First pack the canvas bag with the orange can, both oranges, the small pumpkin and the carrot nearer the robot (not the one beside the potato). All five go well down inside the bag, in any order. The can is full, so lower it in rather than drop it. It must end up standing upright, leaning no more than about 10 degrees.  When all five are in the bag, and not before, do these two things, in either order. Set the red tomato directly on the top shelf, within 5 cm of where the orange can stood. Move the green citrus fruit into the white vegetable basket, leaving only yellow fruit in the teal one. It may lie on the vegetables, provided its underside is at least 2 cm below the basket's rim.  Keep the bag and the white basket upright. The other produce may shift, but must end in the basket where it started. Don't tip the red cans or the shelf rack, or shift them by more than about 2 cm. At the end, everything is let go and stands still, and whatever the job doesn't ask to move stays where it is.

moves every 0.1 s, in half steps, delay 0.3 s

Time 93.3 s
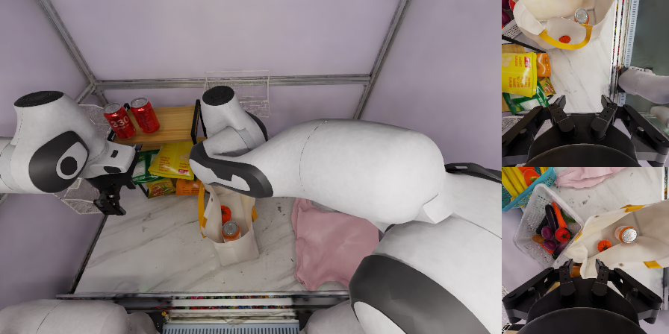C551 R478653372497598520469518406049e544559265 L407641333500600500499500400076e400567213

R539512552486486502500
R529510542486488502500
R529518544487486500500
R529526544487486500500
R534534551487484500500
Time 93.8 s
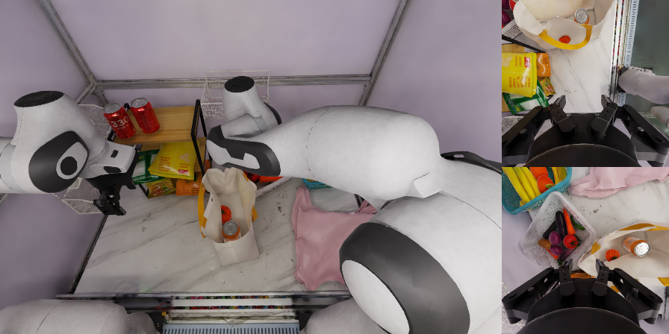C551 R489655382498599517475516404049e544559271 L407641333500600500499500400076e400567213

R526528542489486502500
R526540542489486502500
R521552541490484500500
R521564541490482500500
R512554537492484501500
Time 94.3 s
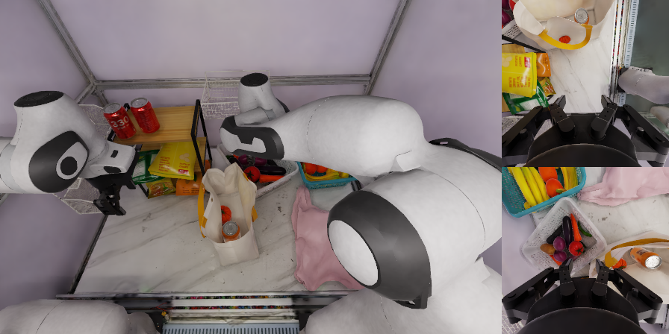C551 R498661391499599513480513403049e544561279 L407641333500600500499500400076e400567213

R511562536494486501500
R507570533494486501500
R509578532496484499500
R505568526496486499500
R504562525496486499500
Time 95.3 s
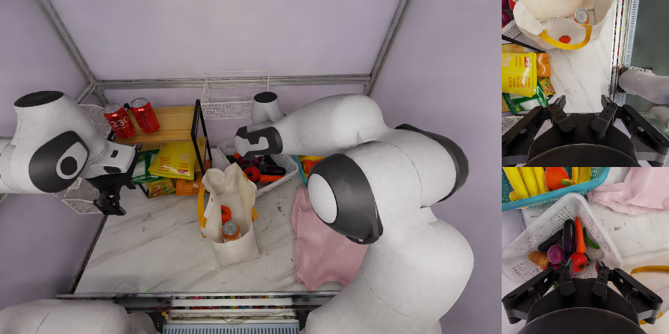C551 R507684400500600507491507401049e543568296 L407641333500600500499500400076e400567213

R496522515497492500500
R496518515500492500500
R495518514500492500500
R496518512499492502500
R494514511497492500500
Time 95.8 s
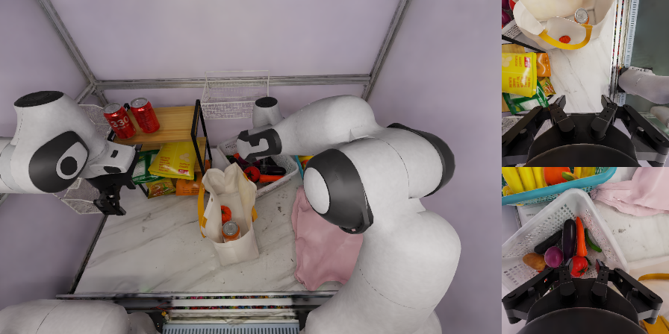C551 R508690402501600506494506400049e542571300 L407641333500600500499500400076e400567213

R494510511497494500500
R493504510499494502500
R493502510499494502500
R492500507499494502500
R492500507
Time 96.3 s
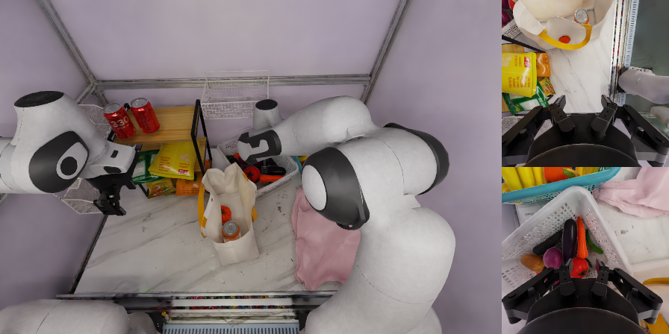C551 R509693403501600505495506400049e542572302 L407641333500600500499500400076e400567213

R494500505
R493502502
R496502499
R495500496
R496500495
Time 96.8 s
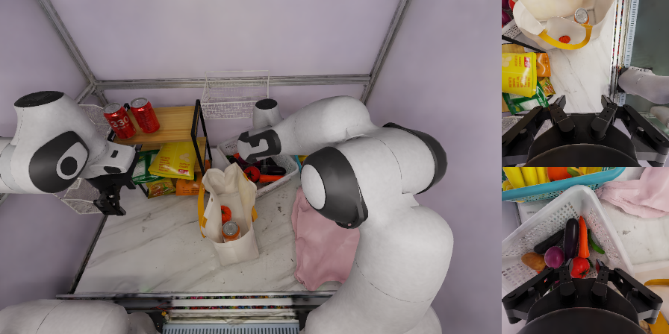C551 R509693404501600506497506400049e542572302 L407641333500600500499500400076e400567213

R496498495
R496498495
R496498495
R495498496
R497498498
hold
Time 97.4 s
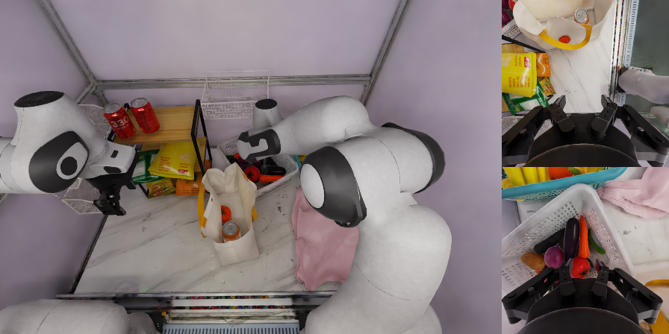C551 R508693404500600505498505400049e542573303 L407641333500600500499500400076e400567213

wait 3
R500528500500498500500
R500558503500496500500
R501578506500494500500
R500592510503494500500
R502590514503496500500
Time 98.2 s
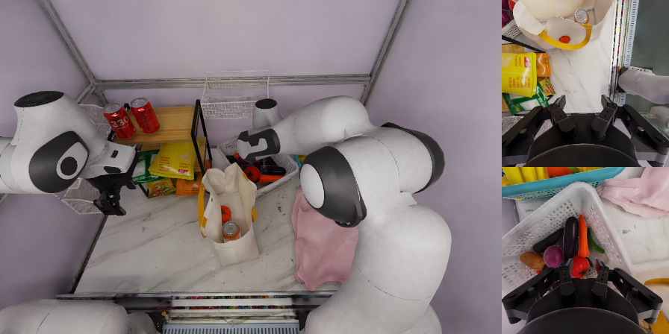C551 R508694403500600504498504400049e542573304 L407641333500600500499500400076e400567213

R504578515506496499500
R505554516507496498500
R506542519507496498500
R506534519505498496500
R506530519506498495500
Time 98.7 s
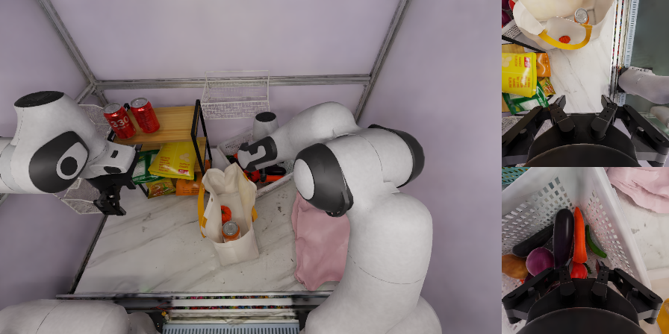C551 R507708403499600502500502400049e541578310 L407641333500600500499500400076e400567213

R507528518506498495500
R507528518508498496500
R508526516508498496500
R508528516508498496500
R509530512505498496500
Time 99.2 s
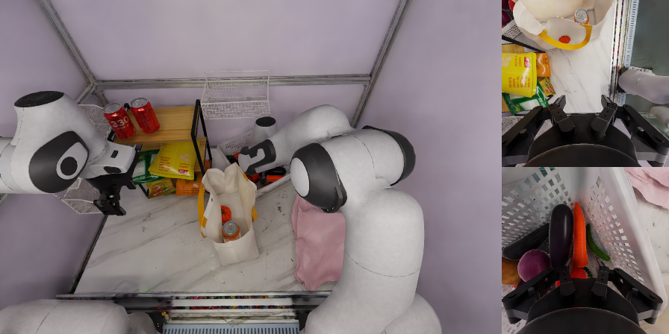C551 R507713403498600502500502400049e540581313 L407641333500600500499500400076e400567213

R507530510504498495500
R507524510505498496500
R506516515506498495500
R506510515506498495500
R508506516506498495500
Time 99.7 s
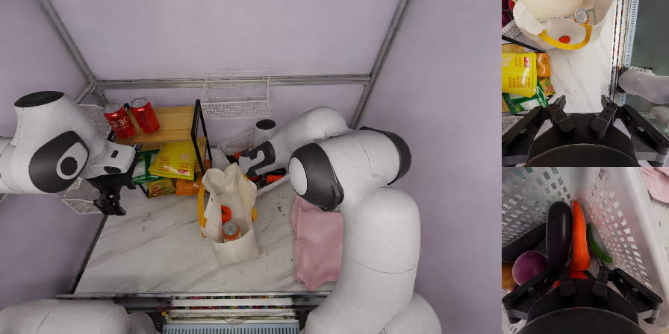C551 R507716403498600502500502400049e540583314 L407641333500600500499500400076e400567213

R508506513506498495460
R506506512505500496460
R506506509504502498460
R502506504503502500463
R502506501501502498465
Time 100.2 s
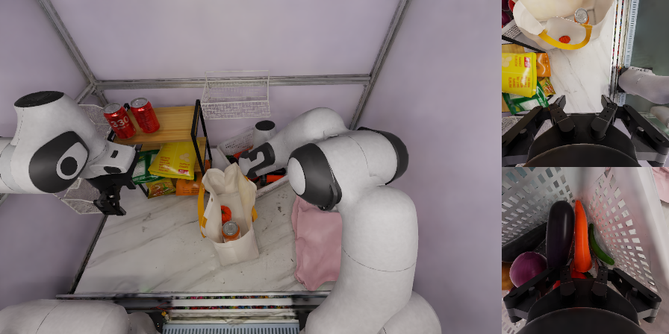C551 R508717404499600504502504400042e539583315 L407641333500600500499500400076e400567213

R503506500500500500465
R504506498500500500465
R502506497
R502506497
R502506497
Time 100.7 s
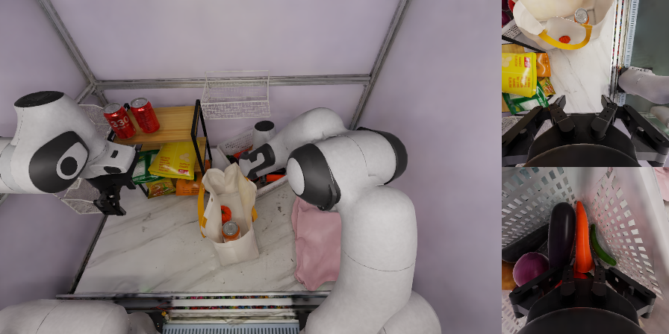C551 R508717405500600505501505400035e539584315 L407641333500600500499500400076e400567213

R502506497
R502506497
R502506497
R502506497
R502506497
R502506497
R502506497
R502506497
R502506497
R502506497
R502506497
R502506497
R502506497
R502506497
R504490495497500490490
R508476493496502479490
R507448488490502473490
R505422484487502470490
R499382484490500480490
R499350484494500488490
R500336480493484492490
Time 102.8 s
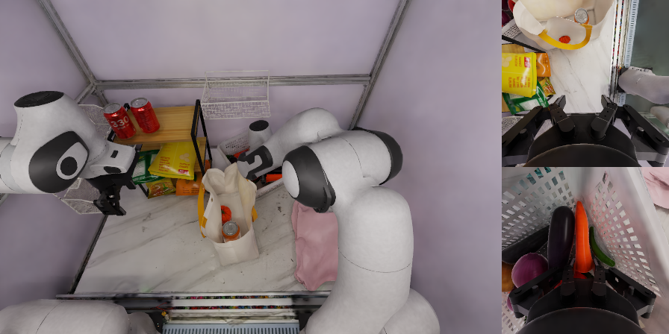C551 R509716405509600504501503400035e537583314 L407641333500600500499500400076e400567213

R504336475492468494490
R502344471489454494490
R497352468488448493490
R494358468485444494490
R494360468485442494490
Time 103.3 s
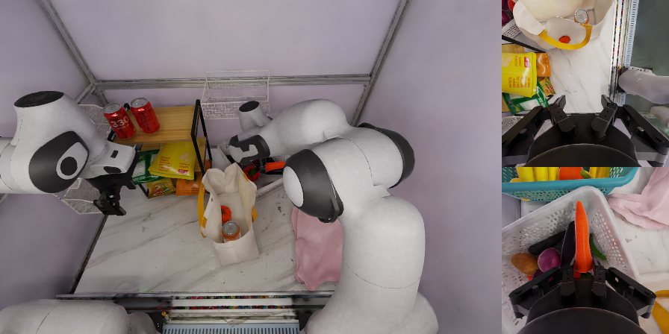C551 R508695406517599502509501400035e536577307 L407641333500600500499500400076e400567213

R494364465486442495490
R493368462486442495490
R491378453486440495490
R488386443485440494490
R482398431485440494490
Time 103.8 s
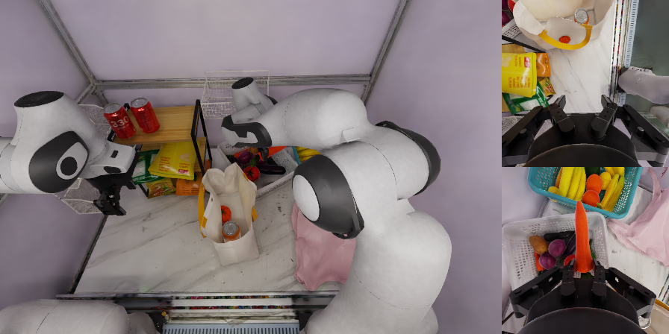C551 R507673404520598503540494408035e538571298 L407641333500600500499500400076e400567213

R479406422485440494490
R473418410485440494490
R472428398486440492490
R471444386486442492490
R471454376488444493490
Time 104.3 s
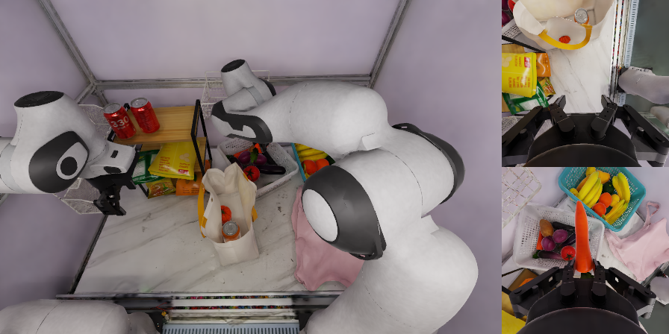C551 R503657398523597504568487428035e539566290 L407641333500600500499500400076e400567213

R482464391490456493490
R483468390490456493490
R483472387490454493490
R488476396490460493490
R483474390490458493490
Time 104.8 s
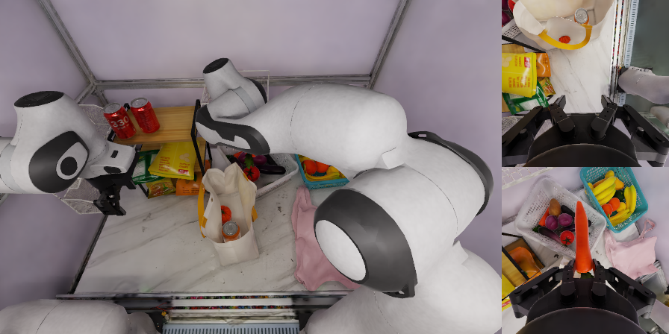C551 R495650386524597507586482452035e540562281 L407641333500600500499500400076e400567213

R482474384489456494490
R487474395489460494490
R485482391489456494490
R483488387488452493490
R483514387486454495490
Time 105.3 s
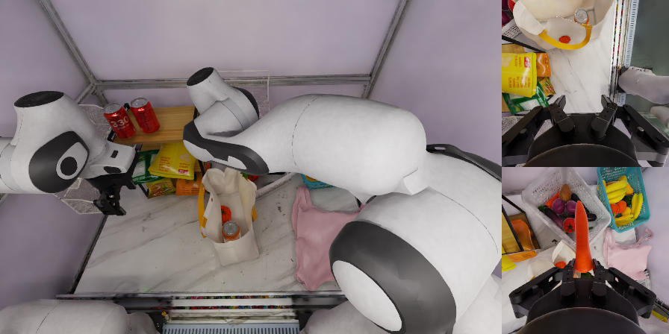C551 R489648373526596509594477475035e541560272 L407641333500600500499500400076e400567213

R483536390488460496490
R492536408491470498490
R499554432494480501490
R506566449496488502490
R510578460496492502490
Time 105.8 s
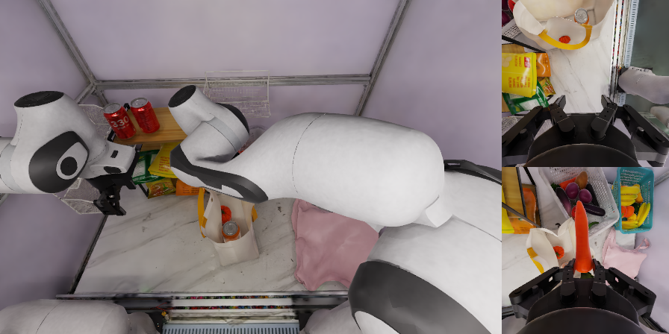C551 R484650359528595512596472499035e542559265 L407641333500600500499500400076e400567213

R511560466496494502490
R509566472
R507570478
R509582482
R510566483
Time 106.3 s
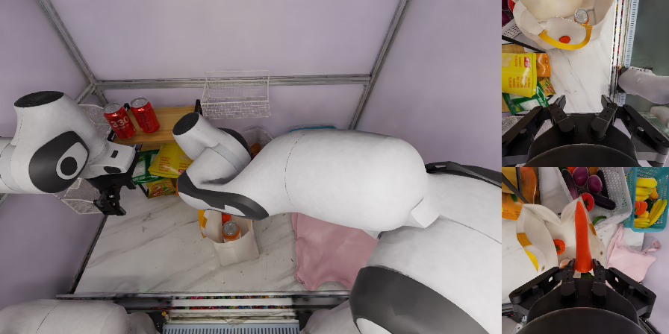C551 R483664354526596511596473505035e542559265 L407641333500600500499500400076e400567213

R509570484
R508572486
R510580487
R510564487
R510568487
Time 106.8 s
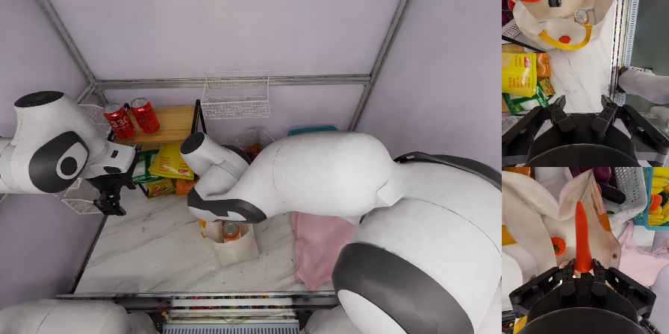C551 R483678353526596511596474506035e539560271 L407641333500600500499500400076e400567213

R508570489
R508580489
R508562489
R510560490
R509552494
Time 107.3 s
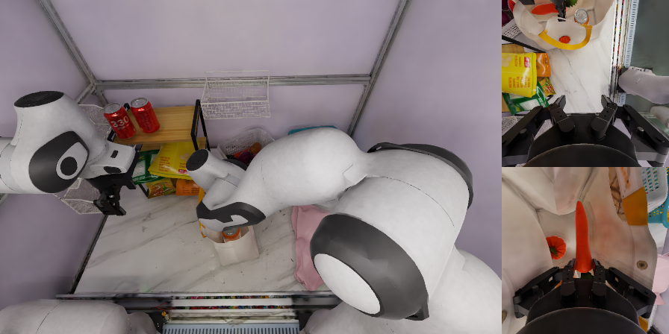C551 R483693353526596511596474506035e536563279 L407641333500600500499500400076e400567213

R509546494
R509540494
R508524493
R506516495
R505512496
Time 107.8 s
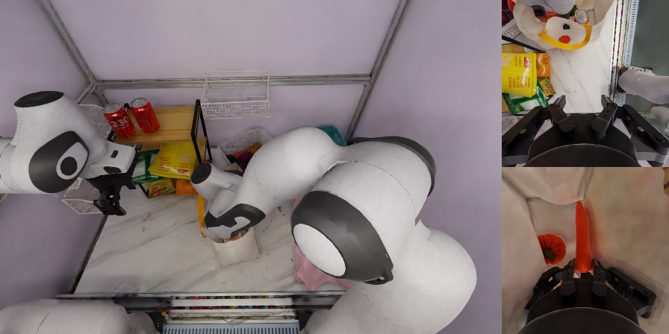C551 R483705352526596511596473507035e532566287 L407641333500600500499500400076e400567213

R505510496
R505510496
R505510496
R504508498
R504508498
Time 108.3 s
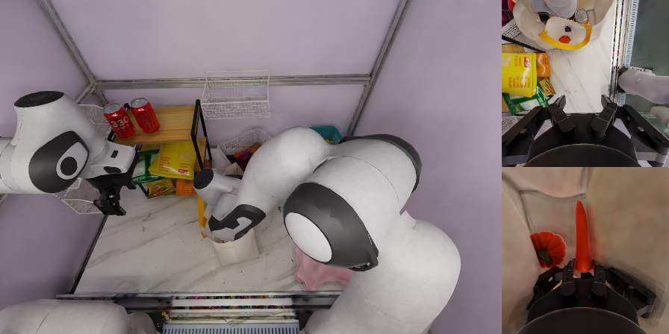C551 R483711352526596511596474507035e531568291 L407641333500600500499500400076e400567213

hold
R501496498
R500492500501500498514
R500488500501500498513
R500488500501500498513
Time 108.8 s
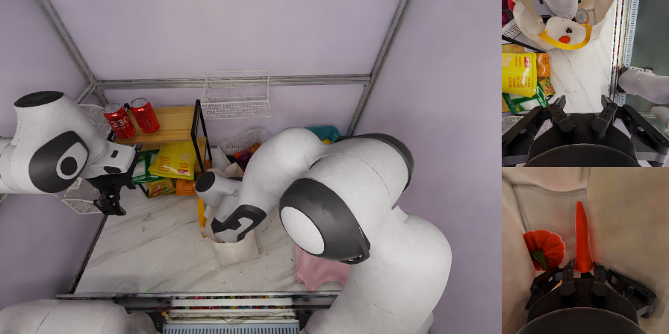C551 R484714351526596510596474507035e530570293 L407641333500600500499500400076e400567213

R501490498501500498508
R504490498
R505492496
R507492498
R507492498
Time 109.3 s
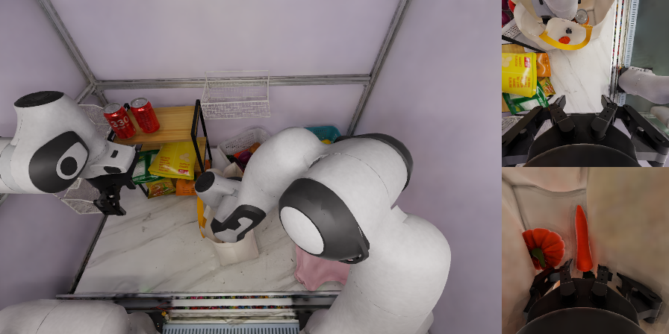C551 R483714352525596511596474507048e530570293 L407641333500600500499500400076e400567213

R505494496
R504498495
R504500495
R504502495
R504502495
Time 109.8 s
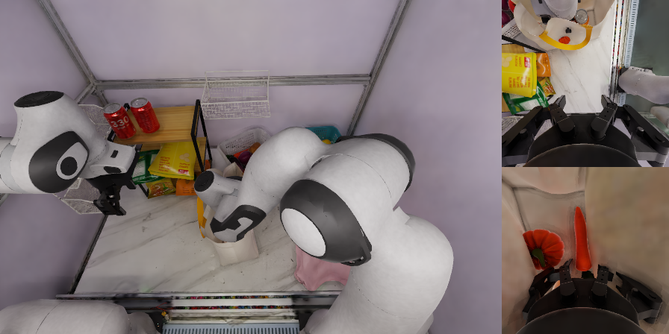C551 R484713352526596511596473506048e530569292 L407641333500600500499500400076e400567213

R502502497
hold
hold
hold
hold
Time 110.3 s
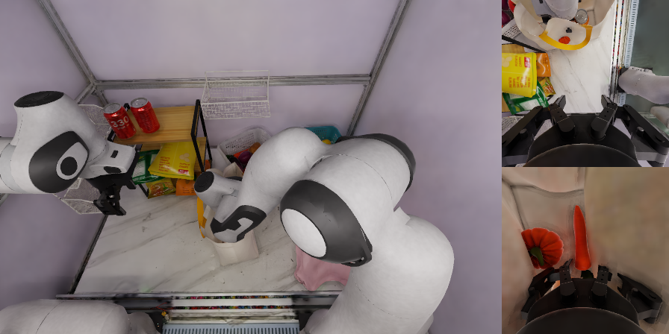C551 R484713351526596511596473506048e530569291 L407641333500600500499500400076e400567213

R498452499
R498404499
R498362499
R501334496
R502326494
R503328492
R502334494
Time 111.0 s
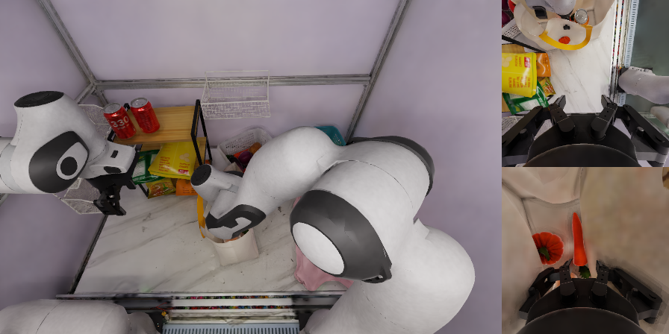C551 R484702352527596512596472505048e533565285 L407641333500600500499500400076e400567213

R499338494494498501500
R507346508493498502535
R514352518492498504535
R532398537490506507532
R549440552487512510523
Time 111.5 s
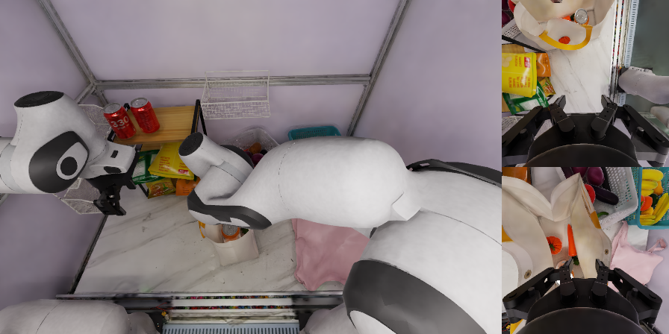C551 R485670352528595514596471504050e542559265 L407641333500600500499500400076e400567213

R560478563483518512513
R544500551484514511500
R540512553484512511500
R536518555484512511500
R540520563483512512500
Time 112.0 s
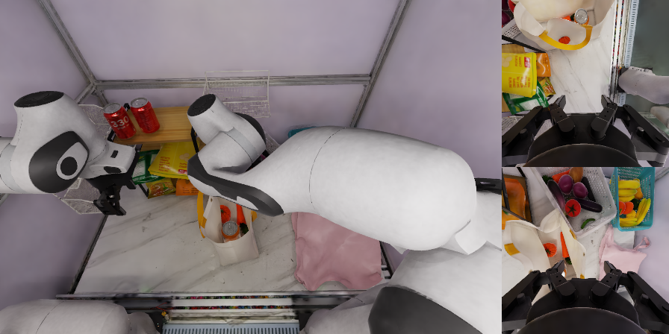C551 R495653359526596510596474497083e546558259 L407641333500600500499500400076e400567213

R529518557484510511500
R533520563486510512500
R536520565486512512500
R541522571486514512500
R531518561489510512500
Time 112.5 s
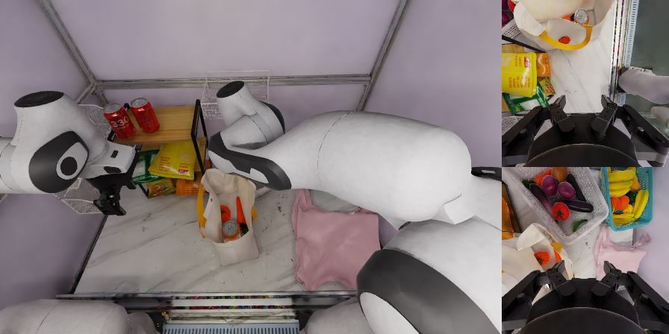C551 R506655367524597503597477489083e546558264 L407641333500600500499500400076e400567213

R535520564488510513500
R537520568488512513500
R545522574486514515500
R535520564488510513500
R539522567486510512500
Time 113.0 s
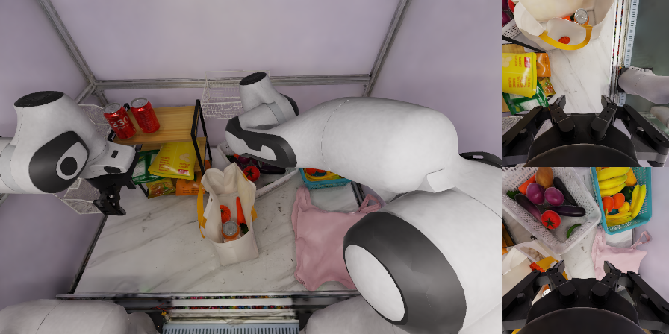C551 R516657376520598498596480480083e546559271 L407641333500600500499500400076e400567213

R540522570486512512500
R545522577488514513500
R535520567489510512500
R540522570489510512500
R541524571488512513500
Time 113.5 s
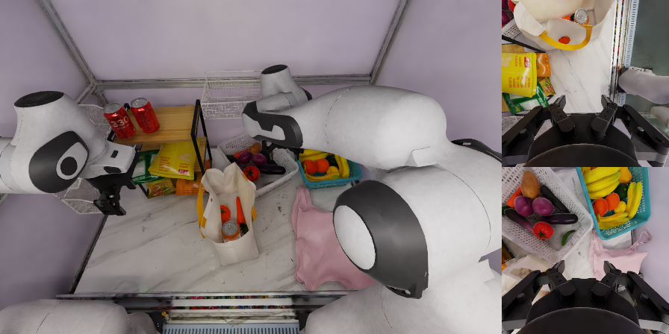C551 R527660385516598492594483471083e547561280 L407641333500600500499500400076e400567213

R548526579488514513500
R538522569489510514500
R541528571489510514500
R542532574489512514500
R548534579488514513500
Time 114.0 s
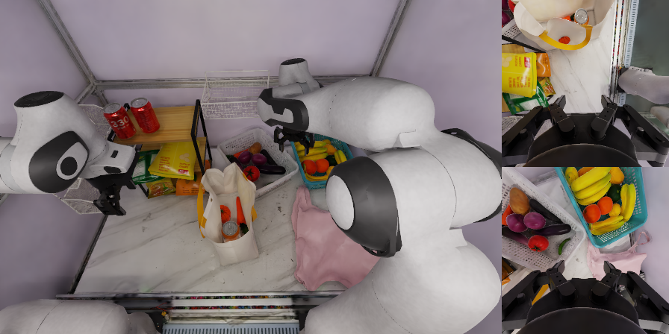C551 R537662395511599487591485462083e548565289 L407641333500600500499500400076e400567213

R537532571490510513500
R539540572490510513500
R539548572489512514500
R543556575489514514500
R535550567490510513500
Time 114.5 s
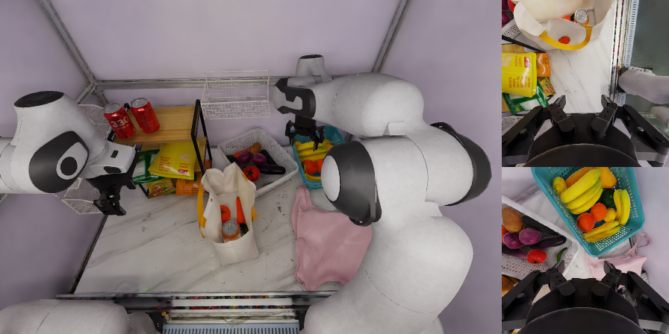C551 R548665404506598482588486454083e550570300 L407641333500600500499500400076e400567213

R535560567492512514500
R535566567491512516500
R535572567491514516500
R530564560492512514500
R525562556493510512500
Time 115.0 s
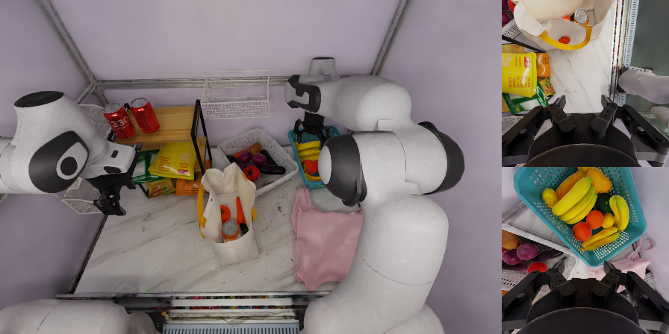C551 R557672412500598478583488446083e553578311 L407641333500600500499500400076e400567213

R517558550494508511500
R511552546494508511500
R509548542494508511500
R507542538496506509500
R505538534497506510500
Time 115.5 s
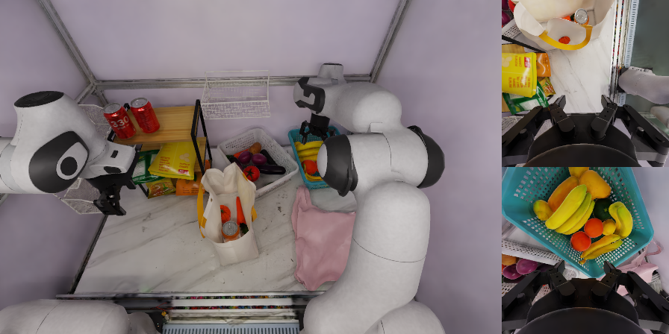C551 R564682419495597475579489440083e557588320 L407641333500600500499500400076e400567213

R503534530498506509500
R502532527498506509500
R502532524497506508500
R502532524497506508500
R499528522497504508500
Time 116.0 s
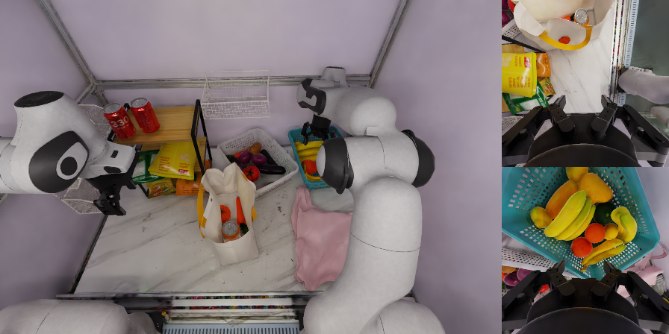C551 R566686422492596473577489437083e558594324 L407641333500600500499500400076e400567213

R497526520497504508500
R494522518500502507500
R492518517500502507500
R494516515500502507500
R494516515500502507500
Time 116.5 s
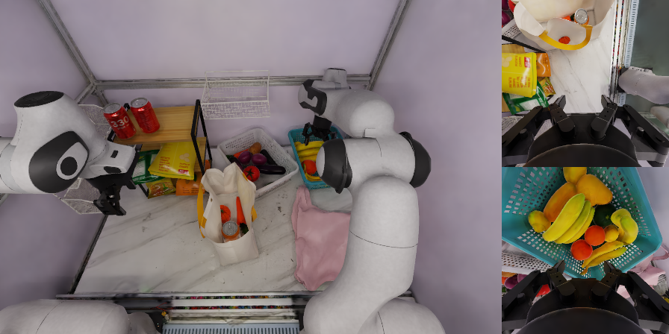C551 R567688424491596473576489436083e559597326 L407641333500600500499500400076e400567213

R496516515
R499512512
R501506508
R499498504
R500494500
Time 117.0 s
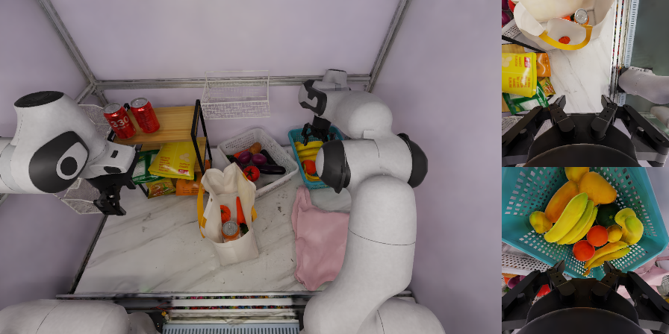C551 R566690425488595472575491435083e560599327 L407641333500600500499500400076e400567213

R501494498
R500496497
R501498496
R501498496
R501498496
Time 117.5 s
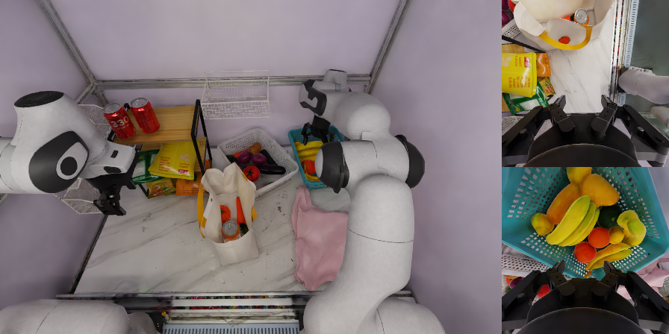C551 R566691426487595473575491435083e560601328 L407641333500600500499500400076e400567213

R501498496
R499498494
R498498496
R497528490
R495558484500498500500
R494576481
R492586481
R489582484
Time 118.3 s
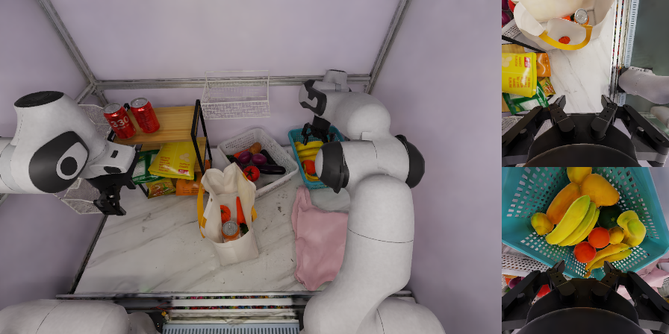C551 R567692426487595472576491435083e560601328 L407641333500600500499500400076e400567213

R488572489
R489552494
R490542497
R490536500
R489534502
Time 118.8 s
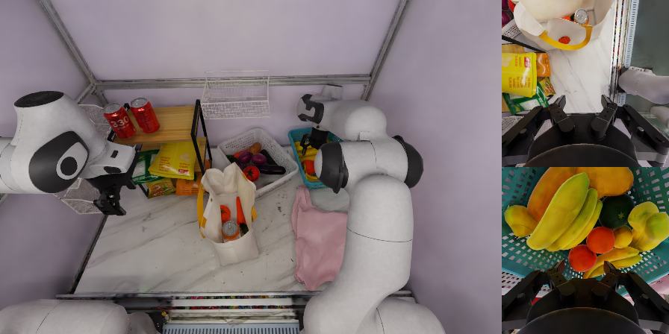C551 R566705421488595471576490436083e560601329 L407641333500600500499500400076e400567213

R489530502
R489530502
R489530504
R489532504
R489532504
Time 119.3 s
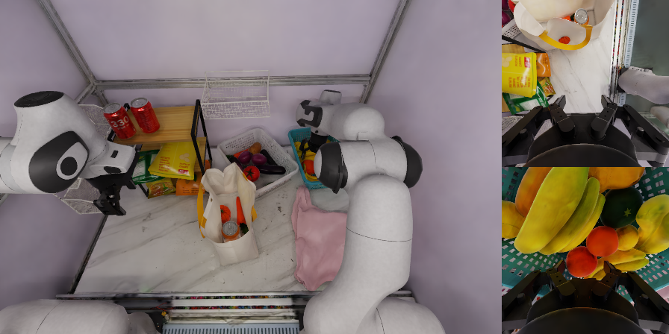C551 R566709420488595471576490436083e559602329 L407641333500600500499500400076e400567213

R489530504
R491524506
R491518506
R492516507
R492514507
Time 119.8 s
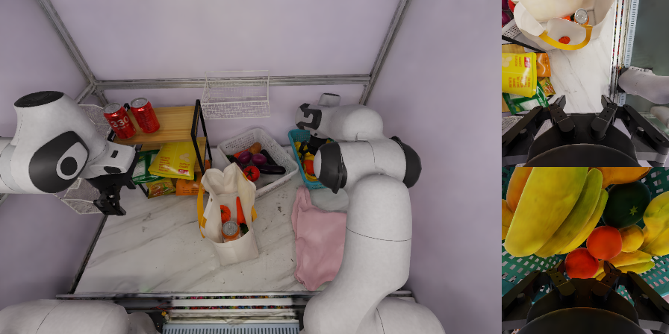C551 R566712419488595471576490436083e559602329 L407641333500600500499500400076e400567213

R494512505503498500460
R495508504503498500460
R498504503500498500460
R500504500500498500460
R500504500500500500460
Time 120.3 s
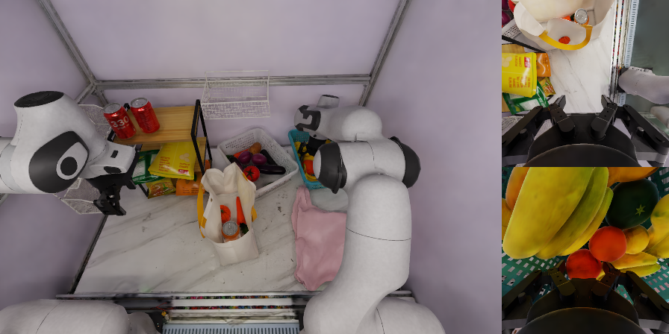C551 R565714420488595472576491436075e559603329 L407641333500600500499500400076e400567213

R500504500500500500460
R500504500500500500460
R500504500
R500504500
R500504500
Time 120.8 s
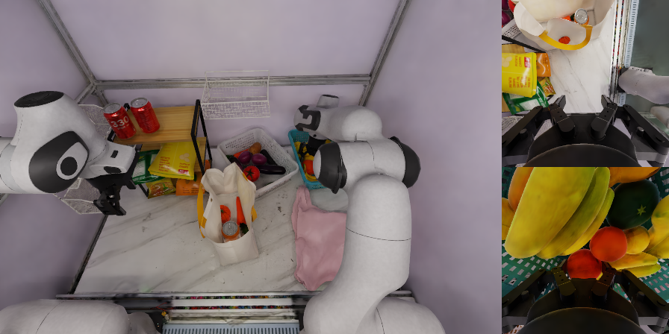C551 R565714420487595472577492436070e559602329 L407641333500600500499500400076e400567213

R500504500
R500504500
R500504500
R500504500
R500504500
R500504500
R500504500
R500504500
R500504500
R500504500
R500504500
R500504500
R500504500
R500504500
R498484506
R499464512
R497430510
R496396509
R485356496502504494490
R478326483504510491490
R484352475502512491490
R479350459501514488490
R477352445502518484490
R467346435503522482490
